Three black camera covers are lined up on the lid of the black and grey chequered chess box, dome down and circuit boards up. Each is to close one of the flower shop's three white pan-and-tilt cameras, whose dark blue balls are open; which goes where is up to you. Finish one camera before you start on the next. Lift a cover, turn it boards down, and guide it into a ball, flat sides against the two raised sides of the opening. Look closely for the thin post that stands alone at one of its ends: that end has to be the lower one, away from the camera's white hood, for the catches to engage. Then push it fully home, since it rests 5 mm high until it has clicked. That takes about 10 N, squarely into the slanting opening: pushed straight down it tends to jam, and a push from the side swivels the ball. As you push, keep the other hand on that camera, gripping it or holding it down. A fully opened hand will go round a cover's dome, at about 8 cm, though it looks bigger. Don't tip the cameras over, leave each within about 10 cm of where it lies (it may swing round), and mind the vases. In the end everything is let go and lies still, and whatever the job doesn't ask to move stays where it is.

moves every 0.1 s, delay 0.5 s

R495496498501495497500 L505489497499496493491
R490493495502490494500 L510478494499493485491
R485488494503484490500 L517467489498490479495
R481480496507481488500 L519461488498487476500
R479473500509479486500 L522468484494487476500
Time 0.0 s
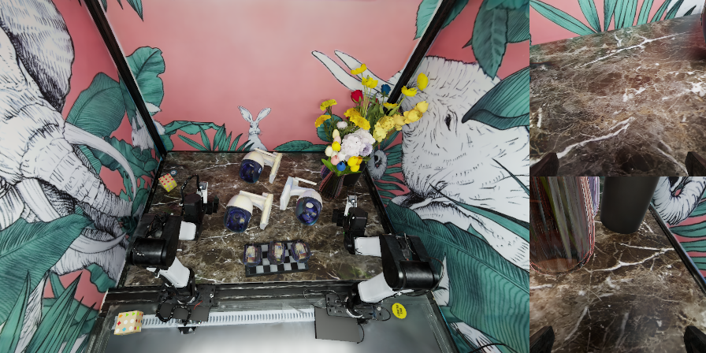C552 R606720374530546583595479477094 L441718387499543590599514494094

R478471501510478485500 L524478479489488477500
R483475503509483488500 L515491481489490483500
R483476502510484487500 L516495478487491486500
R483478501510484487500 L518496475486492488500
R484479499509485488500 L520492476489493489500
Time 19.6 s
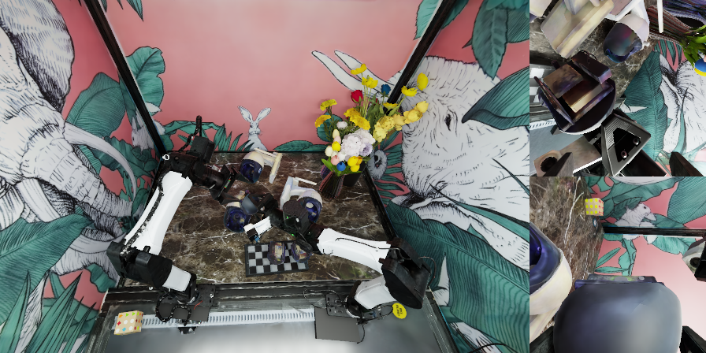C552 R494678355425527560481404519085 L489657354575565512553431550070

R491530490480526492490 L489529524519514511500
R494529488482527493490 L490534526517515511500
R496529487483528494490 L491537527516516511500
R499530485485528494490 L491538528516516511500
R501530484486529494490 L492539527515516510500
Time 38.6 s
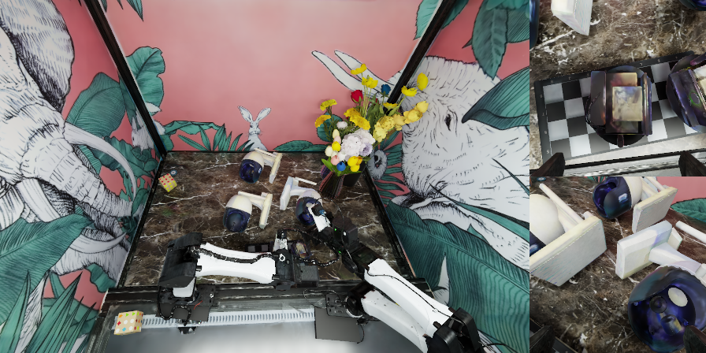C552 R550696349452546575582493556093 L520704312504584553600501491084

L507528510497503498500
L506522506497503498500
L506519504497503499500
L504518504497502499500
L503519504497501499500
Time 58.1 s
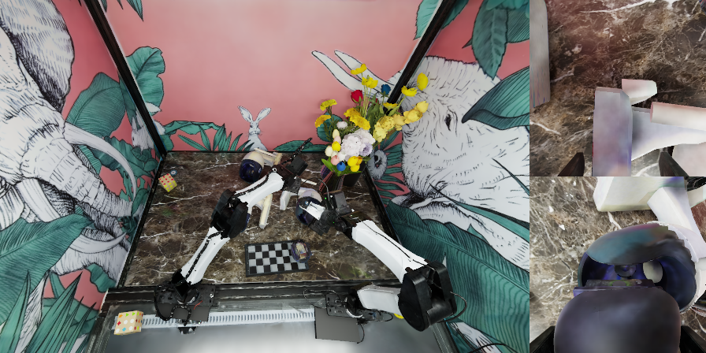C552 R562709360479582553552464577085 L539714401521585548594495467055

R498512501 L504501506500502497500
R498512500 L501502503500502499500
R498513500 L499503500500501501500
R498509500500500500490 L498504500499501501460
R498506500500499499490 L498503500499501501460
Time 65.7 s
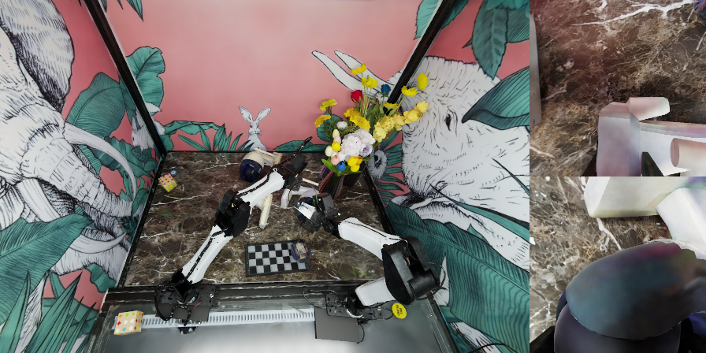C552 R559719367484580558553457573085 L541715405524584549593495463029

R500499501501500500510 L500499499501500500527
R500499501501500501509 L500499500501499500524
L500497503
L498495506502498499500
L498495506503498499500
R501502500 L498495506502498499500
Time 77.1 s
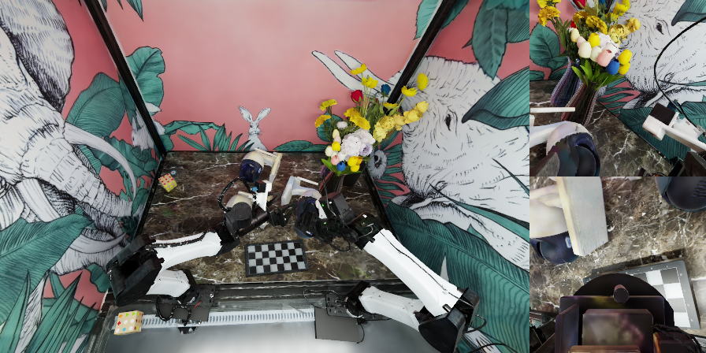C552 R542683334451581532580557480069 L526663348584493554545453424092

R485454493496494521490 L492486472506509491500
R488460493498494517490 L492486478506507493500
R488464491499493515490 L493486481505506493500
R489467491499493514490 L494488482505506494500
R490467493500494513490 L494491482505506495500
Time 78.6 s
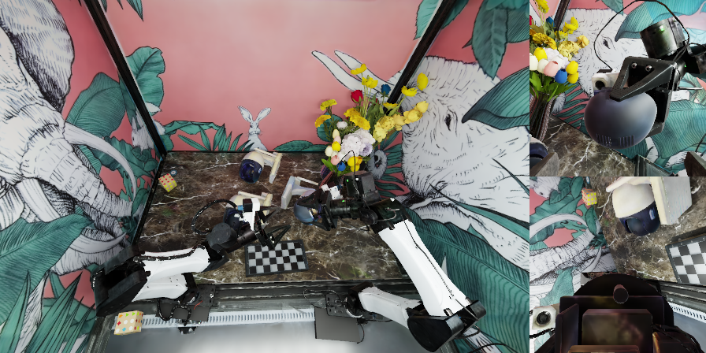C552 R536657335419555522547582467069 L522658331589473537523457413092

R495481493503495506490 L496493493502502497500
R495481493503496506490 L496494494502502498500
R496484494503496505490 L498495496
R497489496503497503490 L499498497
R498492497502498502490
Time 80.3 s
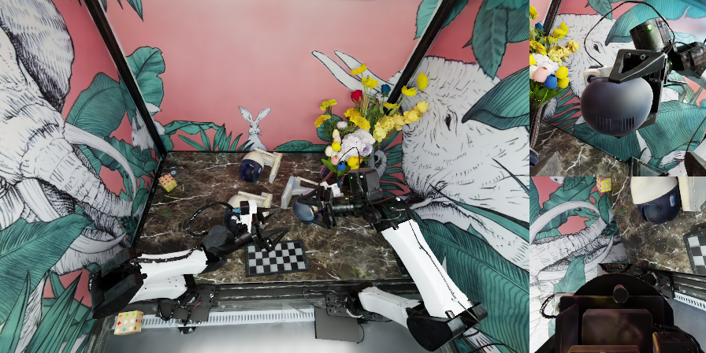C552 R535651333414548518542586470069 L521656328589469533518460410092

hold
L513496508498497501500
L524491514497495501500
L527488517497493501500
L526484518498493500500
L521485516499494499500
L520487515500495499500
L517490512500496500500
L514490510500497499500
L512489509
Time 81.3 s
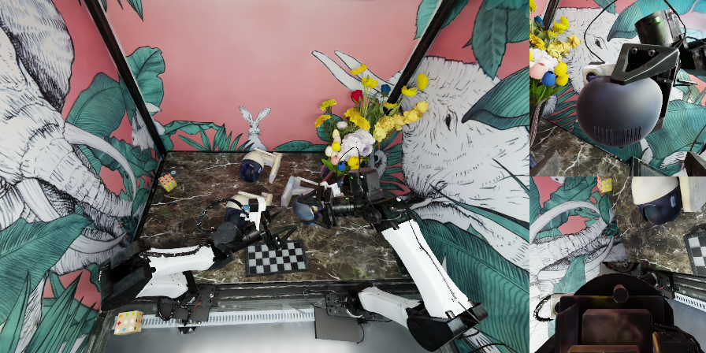C552 R535651333414548519542586470069 L528655330589472535521458412092

L512490508
L511490507
L508490505
L503491502
L500493499501500498500
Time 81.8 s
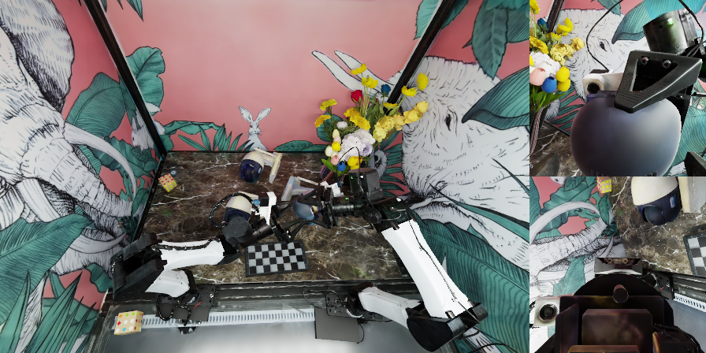C552 R535651333415548519542586470069 L535653334589472537523458412092

L499494498
L499494499
L499494499
L499494499
L499494499
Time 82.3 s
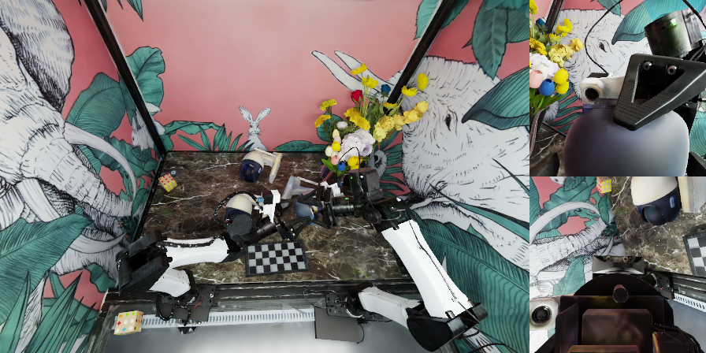C552 R535651333415548519542586470069 L537652334589472536523458412092

L499494500
L499494500
L499494500
L499494500
L499495500
L498495500
L498495501
L499496500
L499497501
L499498501
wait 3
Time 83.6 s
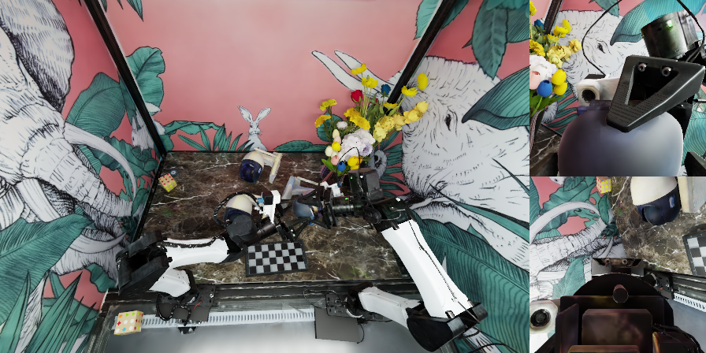C552 R535651333415548519542586470069 L537651334589471536522458412093

hold
hold
L501499500500500500460
L501499499500500500460
L500499500500500500460
L500499500500500500460
L500499500500500500460
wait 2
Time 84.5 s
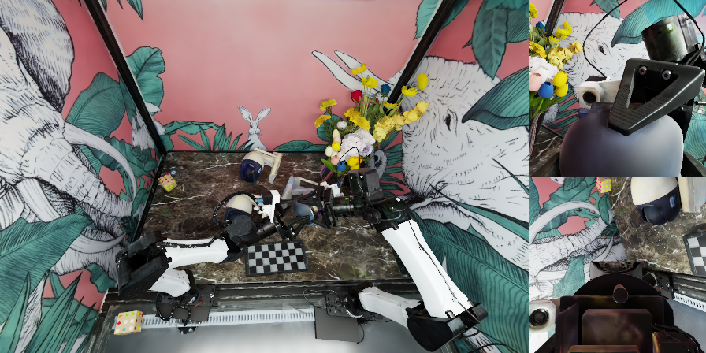C552 R535651333414548519542586470069 L536651334588471537523458412083

hold
hold
R500500500500500500520
R500500500500500500520
R500500500500500500518
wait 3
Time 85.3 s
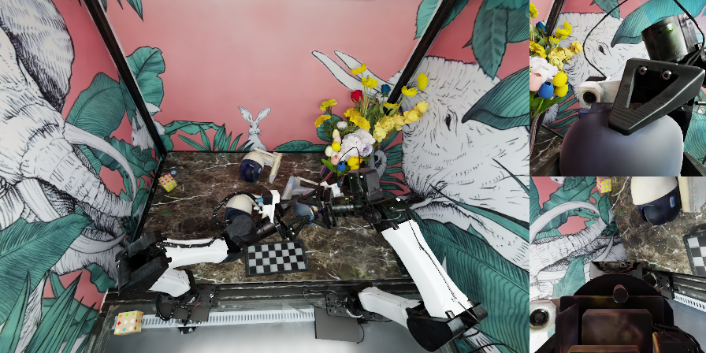C552 R535651333414548519542586470070 L536651334588471537523458412083

L491502496
L482505493
L470511488
L463520486
L473521490
R500502505501501498467 L477522497496500503490
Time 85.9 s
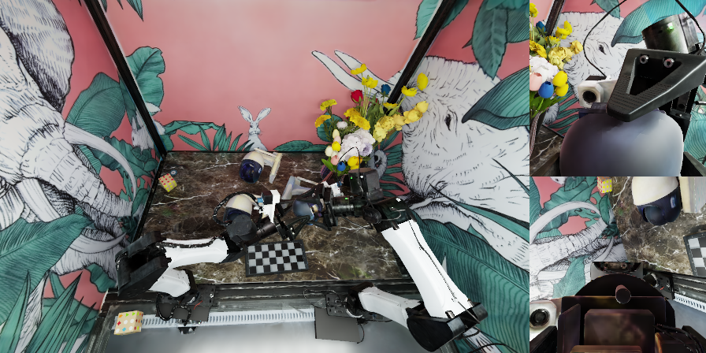C552 R535651334414548519542586470088 L536650334588471537523458412083

R499504510502502497467 L479524502494500503490
R498508519503504494482 L477530510489498505490
R497510526504505492500 L478530515486497505490
R495512533506506490500 L483530522482496505490
R494509537508506489500 L486533527479496505490
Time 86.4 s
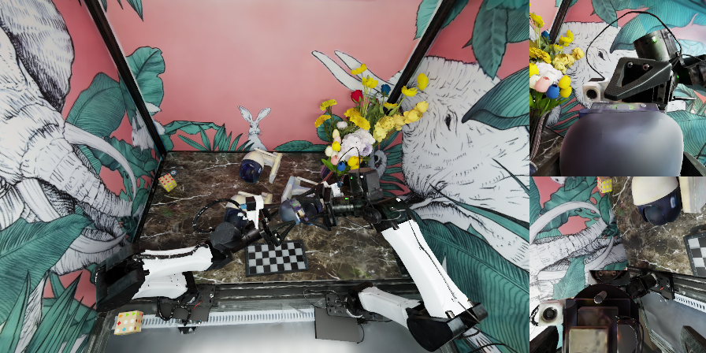C552 R535651334414548519542586470074 L524650330586467538523459412083

R494508541510507488500 L488537532476495506490
R494509545511508487500 L488536535474494505490
R494512547511508486500 L488531537473493504490
R494513549512508486500 L488524539473492502490
R494513550512509485500 L489521540474491500490
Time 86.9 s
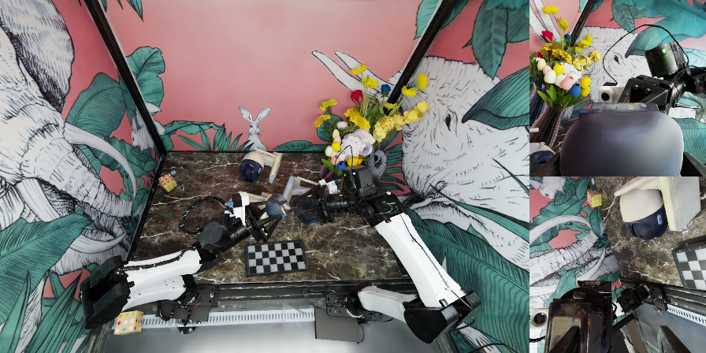C552 R534657341421556524549582468056 L514653337583472549530449420083

R494513550513509485500 L489525541473491500490
R496506538511506489500 L494526529478494501490
R496507538511506489500 L492526530478494501490
R495508540512506488500 L491524532477493500490
R493505534510505490500 L492520529481494500490
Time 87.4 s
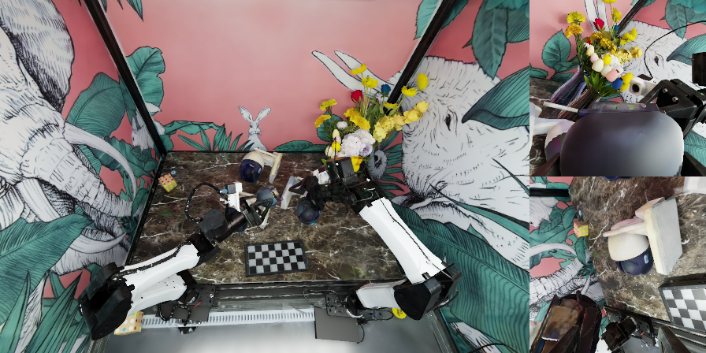C552 R532664355433566534559575470056 L508660350576489564540431439083

R492510536510505488500 L491521530480493499490
R492511538511506487500 L490524531478493498490
R493506533510505490500 L492521527482494498490
R492510535511505488500 L491523529480493498490
R493512538511506487500 L491525530479493497490
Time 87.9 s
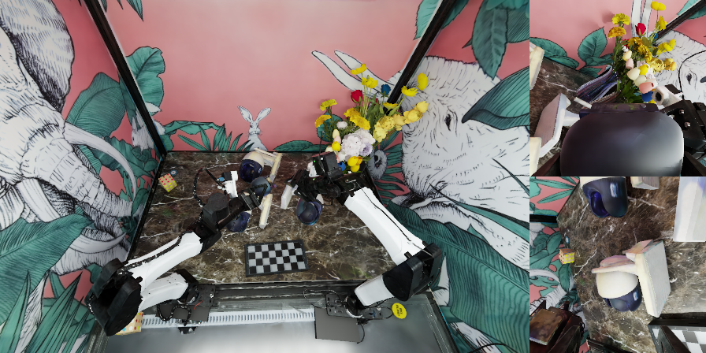C552 R530671370447572546569568473056 L502665366567507574546418466083

R493507533511505489500 L492521527482494498490
R492511535511505488500 L490524528480493497490
R493513536511506487500 L489527529478492496490
R493508532510505489500 L492524525481494496490
R492513533511505488500 L490528526480493496490
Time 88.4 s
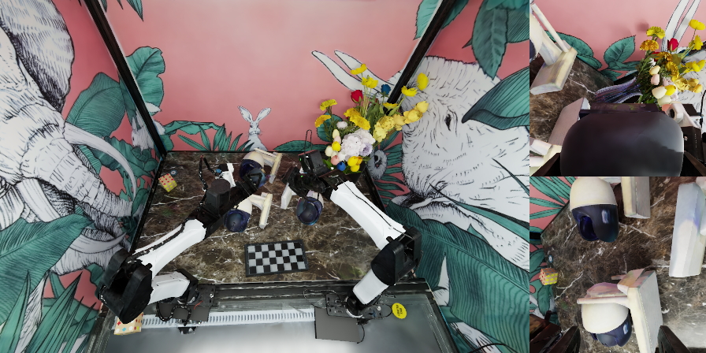C552 R527678380460574554577559475056 L498669377559521578547412488083

R492515533511506486500 L489531527478492495490
R493509529510505489500 L491527522482494496490
R492513531511506488500 L489531524480492495490
R494516532511506486500 L489535524477492494490
R494510527510505489500 L492529520481493495490
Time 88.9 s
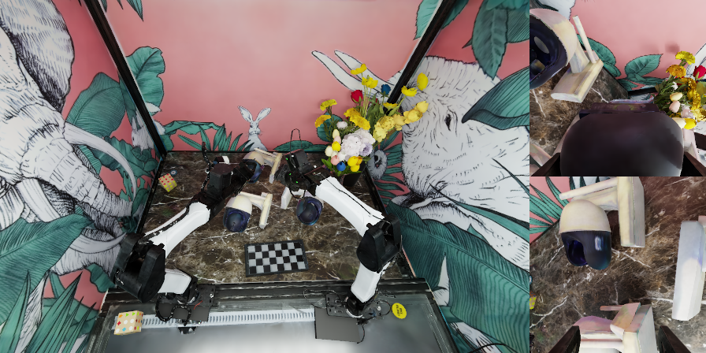C552 R525685391473574562583550476056 L493673389551534579543410511083

R493515528510506488500 L490535520479492495490
R495517528511507487500 L489540518477492494490
R494519531512508486500 L489544521475491493490
R495521529511507486500 L489547517475490494490
R497518524510507487500 L492546509477492494490
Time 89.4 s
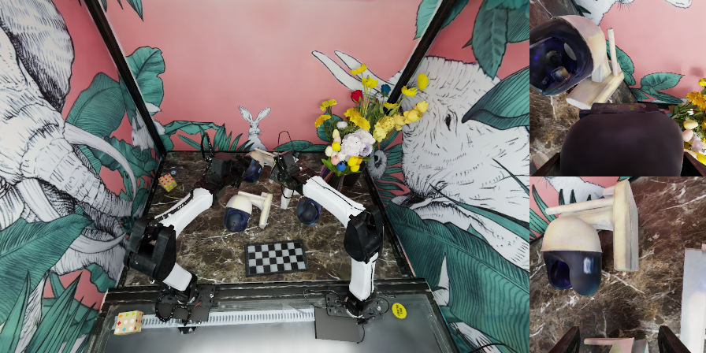C552 R522693400487571569589539477056 L488679400544547577535412533083

R498512520509506490500 L495541503480494495490
R499506517508506492500 L496536501483495496490
R498504514507505494500 L497532501485496497490
R498504512506505495500 L498529500487496497490
R498506509505504495500 L498528499488497497490
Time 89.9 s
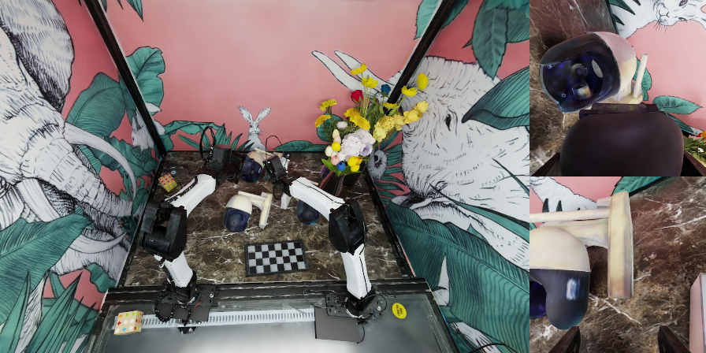C552 R521702408500566575593528475056 L484687408539559571526419553083

R497507508505504495500 L497528499489497498490
R497508508504503496500 L498527499489497498490
R497508508504503496500 L498527500489497498490
R497506507504503497500 L498525499490498498490
R497504506503503497500 L498522498492499499490
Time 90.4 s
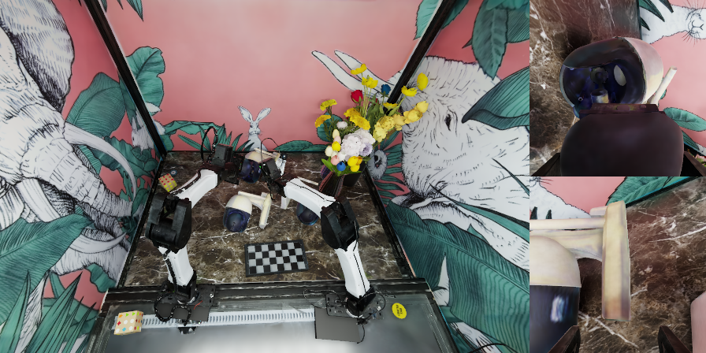C552 R521705413509561579594522472056 L483695410538567564519427565083

R496502505503502498500 L498520497493499499490
R496501504503502498500 L499518497494499499490
R497502503502502498500 L499518497494499499490
R497503502502502498500 L499518497494500499490
R497503502 L499517497494500500490
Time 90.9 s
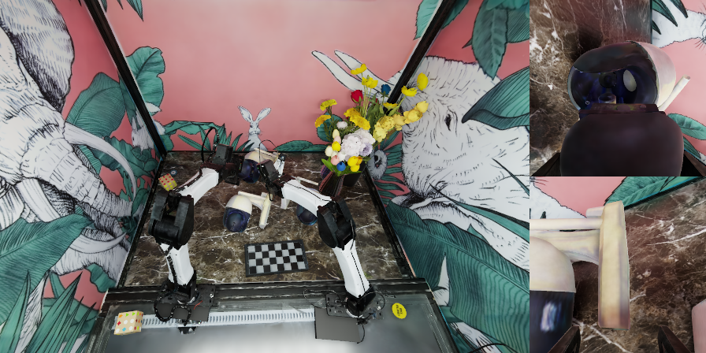C552 R521708414512559580594519471056 L483698411537570561517430570083

R499503501 L499513497495500500490
L500507498
hold
R500498501
L500498501
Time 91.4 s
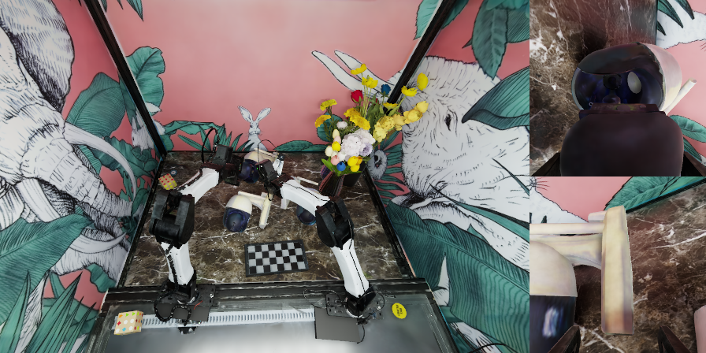C552 R521708415514557581594519470056 L483701410537572559516432572083

L500498501
L500498501
hold
hold
hold
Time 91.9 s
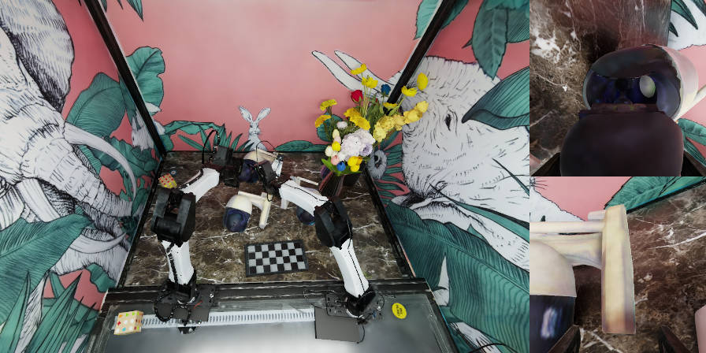C552 R520708415515557581594518470056 L483703410537573557516435574083

hold
R501509508499499501500 L500506507501500499490
R502518516499498502500 L501513513502500498490
R502518515498498502500 L501512513
R504519517498498501500 L506513514502501498490
R505514519 L511510514503502498490
R503507517 L512505513504502498490
R503507514 L510506513504501500490
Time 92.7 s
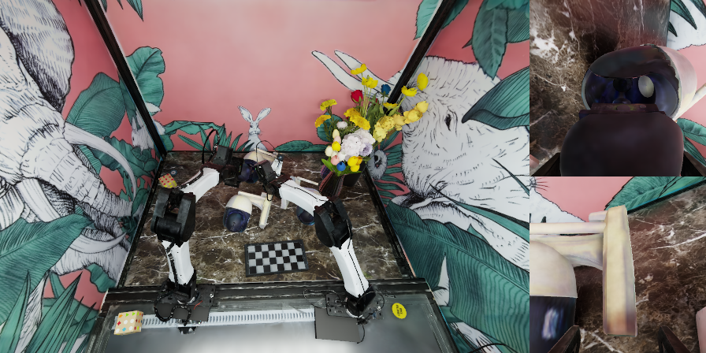C552 R519709417514556581594519470056 L482704411537573557515435574083

R503507512 L507505512504499501490
R502506510 L506502512504499501490
R502506509 L506503510504499501490
R503505507 L507503509503499500490
R503504506 L506502508503499500490
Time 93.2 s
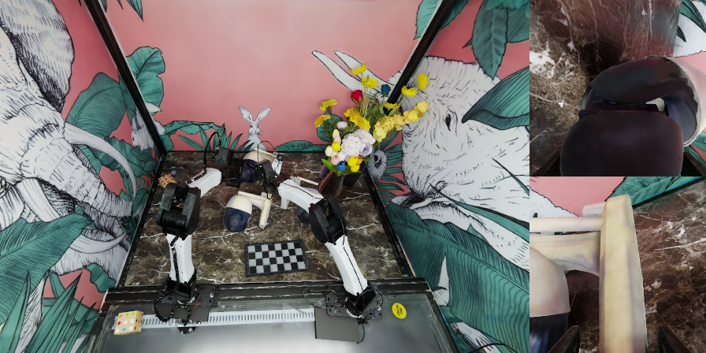C552 R521715422514557581593519470056 L483710414538574556515435575083

R502502503500499499500 L507503508
R502501501 L507503508503500501490
R502501501500499499460 L506503505502500500490
R503502501500499499460 L505504501500501500490
R503502501499500499462 L505504500
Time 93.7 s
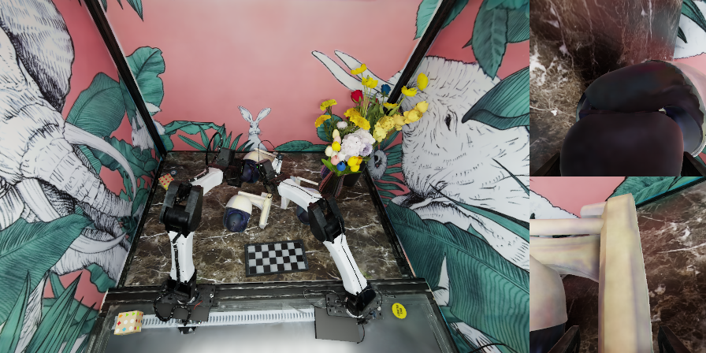C552 R521717425514557581593520470056 L484712417538573557515435574083

R502502501500500500470 L505503500
R502502501500500500470 L505502500
R502502501500499500470 L505502500
R501502501 L505502500
L504502500
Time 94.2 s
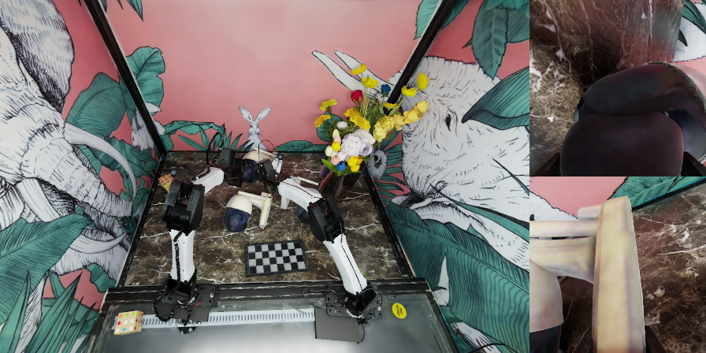C552 R521716425514557581594519470031 L484713418537573557514435574083

L504501500
L503499500
L501498501
L500498501
L500498501
hold
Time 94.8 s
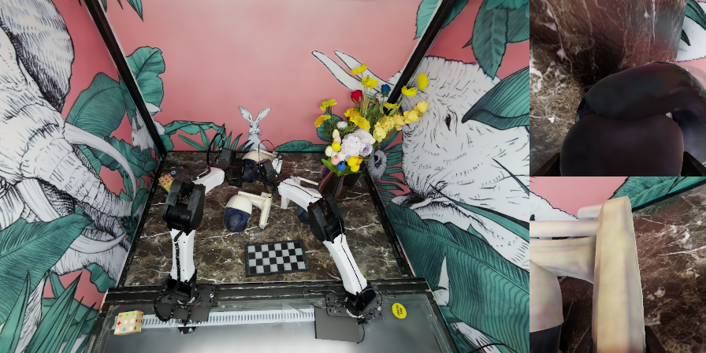C552 R521717425514556581594519471031 L485714418538574556515435575083

hold
hold
hold
hold
hold
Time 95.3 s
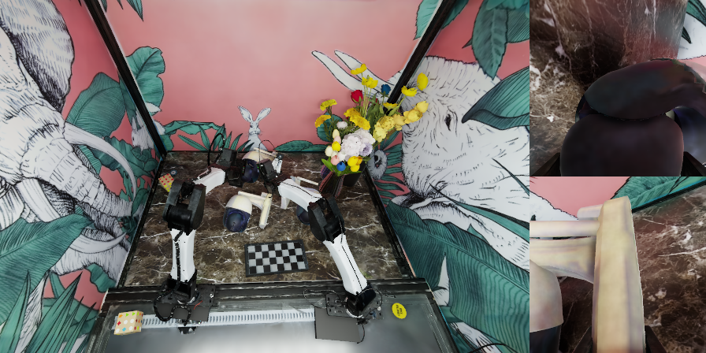C552 R521717425514556582594519471031 L485714418538573556515435574083

L501500503500501497490
L502501507500502495490
L503504509500502495490
L506505510500502495490
L508506508500502496490
L509506507500501497490
L508504505
R498502497498499499490 L506505504
R494502495498498500490 L507507503500501498490
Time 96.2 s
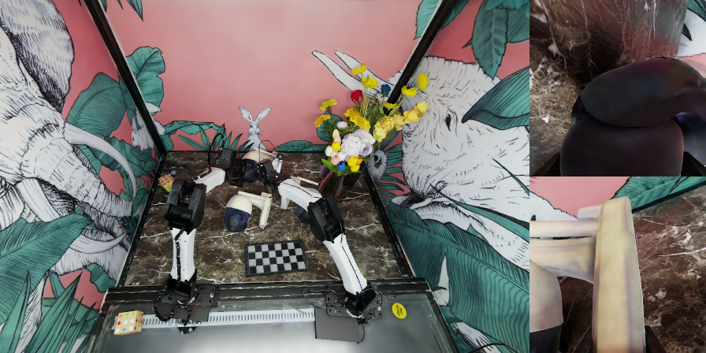C552 R521717425514556582594519471031 L487715420541572556515434574083

R491503493497497500490 L508509502499501499490
R488504492497495500490 L509511501
R486505491496495500490 L509511500
R484506490496494500490 L509513498498501499490
R481507488495493500490 L510515498497502499490
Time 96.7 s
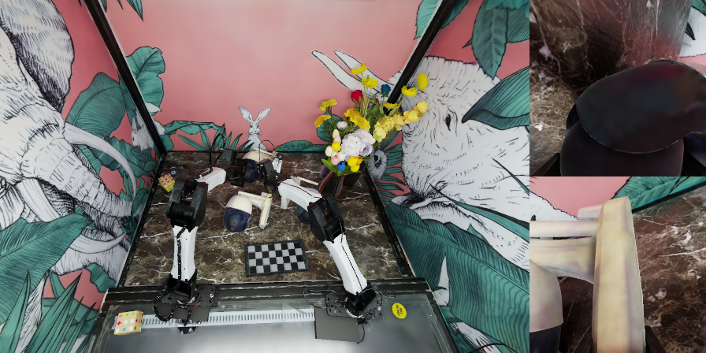C552 R521717425514556582594519471031 L487717421542572555514435574083

R477508487495491500490 L511518497496502499490
R474509485494490500490 L512520496496502500490
R472509484494489500490 L512521495496502500490
R469510482493488500490 L512523495495502500490
R467511481493487500490 L513525494495503500490
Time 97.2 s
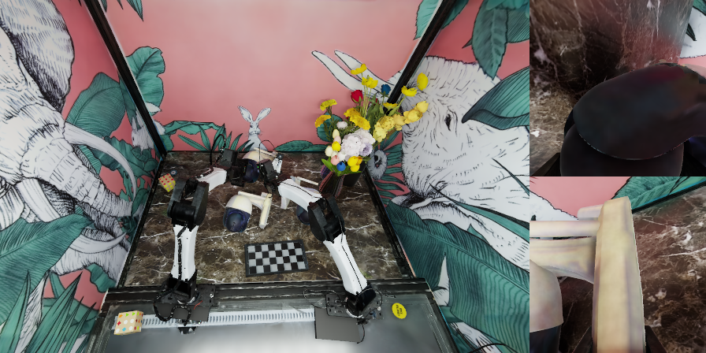C552 R521717425513556582594519472031 L488718422542572556514434574083

R464512480492486500490 L514527494495503501490
R462512479492485500490 L514529493495503501490
R459513477492484501490 L515531493495503501490
R459513477492484501490 L515531493495503501490
R459513477491485501490 L515531493498503499490
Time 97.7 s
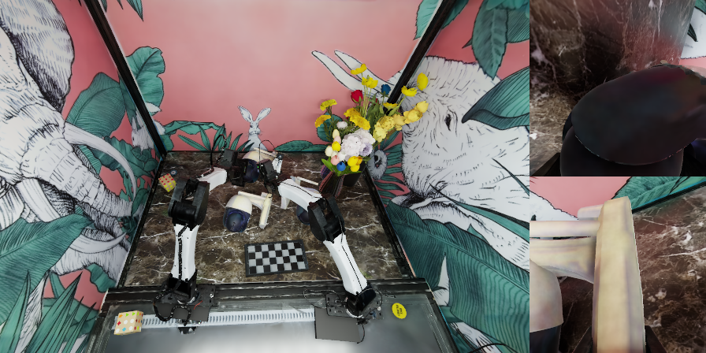C552 R521717426513556582594519472031 L488719422542572555513435575083

R459513477491485501490 L515531492500502498490
R459513477492485501490 L515531492503501497490
R459513477491485501490 L515530492504501496490
R460514477491486502490 L515529491502501497490
R460514477492486503490 L515527491
R460514477492487504490 L514526491497501499490
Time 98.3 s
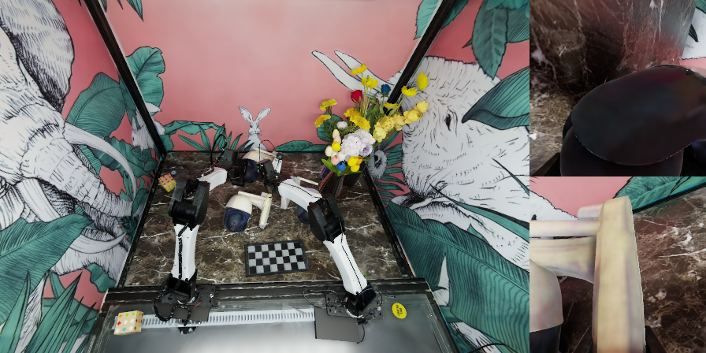C552 R521717426513556582594518472031 L488719422542571556513434574083

R460515477492487504490 L514525490496501499490
R460515477492487505490 L515525490496501499490
R460515477491487505490 L514525490496501499490
R460515477491488505490 L514525490495501499490
R460515477491488505490 L515525490495501499490
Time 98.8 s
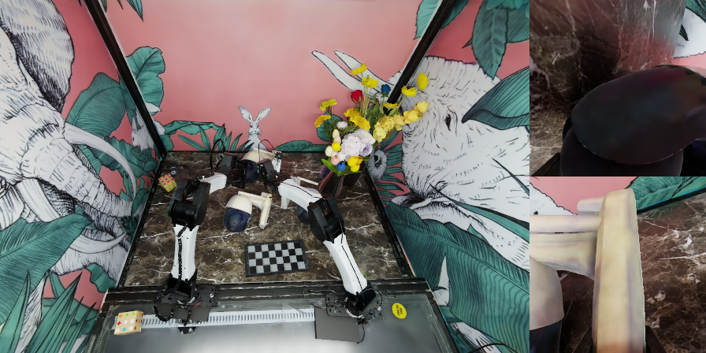C552 R521716426513556582595515474031 L488720423543566561512428569083

R468512482493490504490 L511519492496501499490
R474509485494492503490 L509514493497501499490
R479508488495493502490 L507511494497501499490
R483506490496494502490 L505508494
R485505492497495502490 L504506495498501500490
R488505493497496501490 L504504495
R490504494497497501490 L503503496
R492503495498498501490 L502501496
R494502497 L501499497
R497501498499499500490 L500497497499501500490
R497501498 L500497497
R496501498 L500497497
R495501498 L500497497
R495501497 L500497497
R495501498 L500497497
R495501498 L500497497
R496501498 L500498497
R497501498 L500498497
R497501498 L500498497
R497501498 L501498497
R497501498 L501498497
R497501498 L501498498
